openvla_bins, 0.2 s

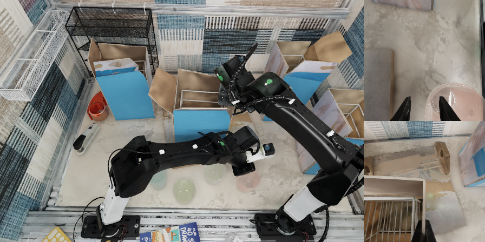R 165 -88 738, 5 -15 99, 100 8 -4, 2. L 246 159 803, 63 37 69, 11 83 -55, 36. Camera 861, -2 -56 -83

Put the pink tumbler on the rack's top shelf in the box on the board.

128 130 130 125 130 126 0 129 130 131 128 128 129 99
